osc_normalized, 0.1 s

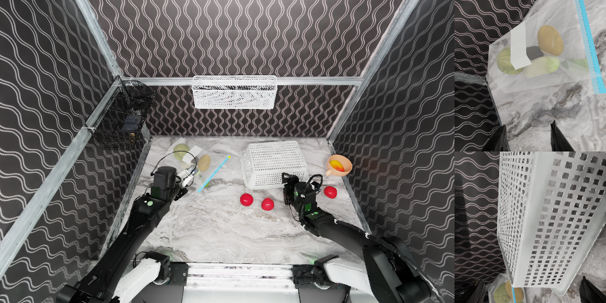R 349 -206 130, 89 14 -43, -39 -22 -89, 84. L 311 255 219, 81 0 -59, -46 -63 -63, 40. Camera -97 38 884, 64 2 -77, 2 -100 -1

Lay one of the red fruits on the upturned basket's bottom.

[-0.041, 0.027, -0.002, -0.151, 0.022, 0.142, -0.79, 0.000, 0.000, 0.000, 0.000, 0.000, 0.000, 0.15]
